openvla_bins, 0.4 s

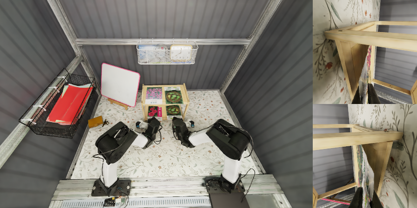R 136 111 858, -10 -44 89, 5 89 45, 8. L -19 111 854, 6 -46 89, 1 -89 -46, 6. Camera 795, -1 -63 -78

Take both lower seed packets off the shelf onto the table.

126 121 117 126 128 127 5 127 121 117 126 128 129 3
